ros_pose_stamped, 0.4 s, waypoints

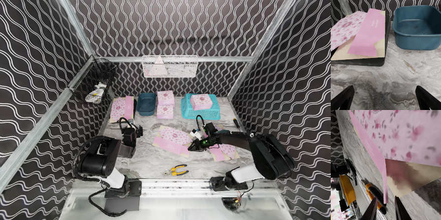R 199 -111 48, -10 77 -63, 11 -62 -78, 25. L 379 291 66, 91 14 -40, 11 -99 -10, 93. Camera -60 72 799, 63 -3 -78, -5 -100 0
right_pose: {position: {x: 0.1988, y: -0.1111, z: 0.0479}, orientation: {x: -0.900, y: -0.072, z: 0.018, w: 0.430}}
right_gripper: {position: 0.0248}
left_pose: {position: {x: 0.3790, y: 0.2912, z: 0.0661}, orientation: {x: -0.837, y: -0.020, z: -0.543, w: 0.070}}
left_gripper: {position: 0.0928}

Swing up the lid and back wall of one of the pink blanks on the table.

right_pose: {position: {x: 0.2049, y: -0.1107, z: 0.0465}, orientation: {x: -0.896, y: -0.080, z: 0.011, w: 0.437}}
right_gripper: {position: 0.0239}
left_pose: {position: {x: 0.3791, y: 0.2913, z: 0.0662}, orientation: {x: -0.837, y: -0.020, z: -0.543, w: 0.070}}
